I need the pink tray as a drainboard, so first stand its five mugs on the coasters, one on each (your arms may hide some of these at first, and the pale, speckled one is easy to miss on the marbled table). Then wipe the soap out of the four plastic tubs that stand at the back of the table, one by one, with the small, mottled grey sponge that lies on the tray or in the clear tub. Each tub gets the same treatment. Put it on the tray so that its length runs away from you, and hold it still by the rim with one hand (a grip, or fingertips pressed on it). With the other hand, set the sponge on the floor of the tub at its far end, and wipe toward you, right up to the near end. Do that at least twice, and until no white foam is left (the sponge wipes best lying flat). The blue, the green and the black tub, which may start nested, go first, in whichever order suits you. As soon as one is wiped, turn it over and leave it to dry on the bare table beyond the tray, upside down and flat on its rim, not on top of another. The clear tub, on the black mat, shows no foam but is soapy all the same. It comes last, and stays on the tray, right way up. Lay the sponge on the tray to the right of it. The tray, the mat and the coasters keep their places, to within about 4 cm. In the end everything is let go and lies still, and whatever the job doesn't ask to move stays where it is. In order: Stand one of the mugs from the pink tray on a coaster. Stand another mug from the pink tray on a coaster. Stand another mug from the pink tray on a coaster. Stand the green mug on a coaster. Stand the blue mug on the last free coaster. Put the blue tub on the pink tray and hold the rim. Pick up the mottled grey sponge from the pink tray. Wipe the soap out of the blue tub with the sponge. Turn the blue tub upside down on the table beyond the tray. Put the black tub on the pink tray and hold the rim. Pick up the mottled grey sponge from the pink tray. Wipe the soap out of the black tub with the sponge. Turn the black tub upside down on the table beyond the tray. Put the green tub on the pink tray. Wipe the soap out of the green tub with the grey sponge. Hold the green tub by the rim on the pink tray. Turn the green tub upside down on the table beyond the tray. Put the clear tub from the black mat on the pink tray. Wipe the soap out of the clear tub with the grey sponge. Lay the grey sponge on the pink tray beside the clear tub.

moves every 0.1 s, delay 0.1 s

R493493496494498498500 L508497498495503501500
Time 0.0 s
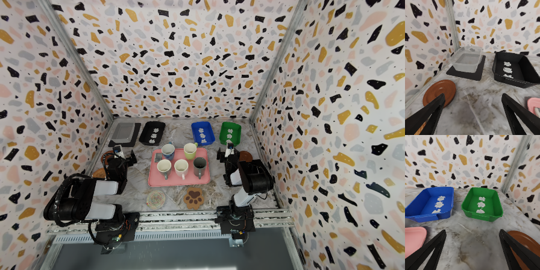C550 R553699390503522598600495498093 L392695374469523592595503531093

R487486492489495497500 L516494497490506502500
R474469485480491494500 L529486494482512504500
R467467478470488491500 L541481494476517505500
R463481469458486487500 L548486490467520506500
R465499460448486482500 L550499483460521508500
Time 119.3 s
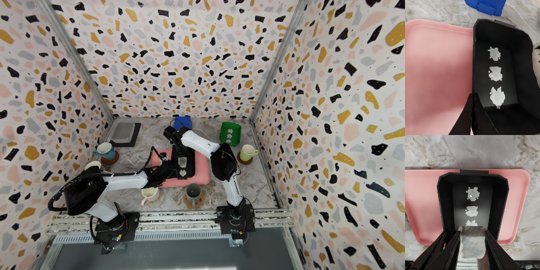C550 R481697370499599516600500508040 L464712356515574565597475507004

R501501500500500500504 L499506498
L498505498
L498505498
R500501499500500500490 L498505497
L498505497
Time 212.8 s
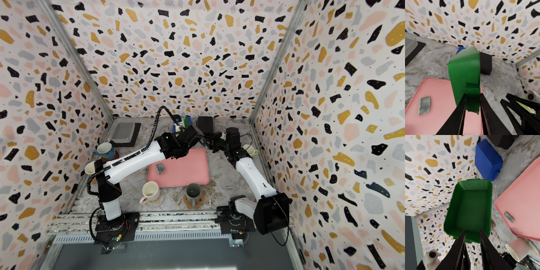C550 R511659379427532560505590458025 L487648375499552585595475517022

R504524493489500496500 L503492502503499497490
R505523494490501497500 L502492502503499496490
R505522495490501497500 L502492502502499497490
R505521495490501497500 L501493502502499497490
R504519496492501497500 L501494501
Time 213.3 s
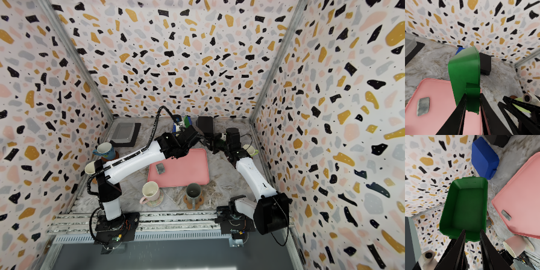C550 R511661377427535558507589455025 L487647375500551586595474516022

R502515497493501498500 L500494501
R501511498496501499500 L500495500
R501508500497501499500 L500496500
R501504500 L499498500
hold
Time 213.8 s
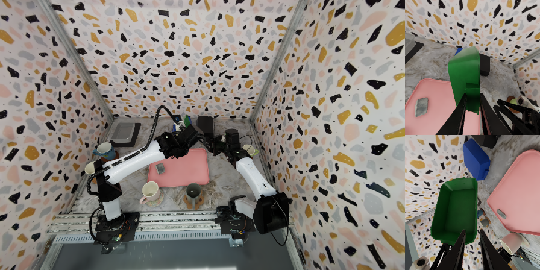C550 R512665376428541556509586449025 L488646375500551586595472516022

hold
R500498502
R500498502
R500498501
R500498501
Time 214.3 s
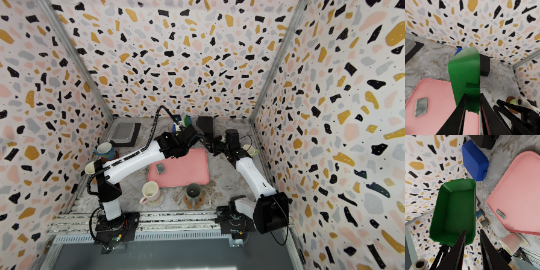C550 R512666376428541556509585448025 L488646375500550586594472516022

R499498501
R499498501
R499498501
R499498500
R499498500
R500498501
R500498501
R500498501
R499498500
R501500499502496496500 L492505504500502506490
R503503497503492491500 L484510507501504511490
R507507494506485482500 L468519514502508521490
R511510491507479475500 L457524521502511529490
R512514486508475470500 L452525525503514533490
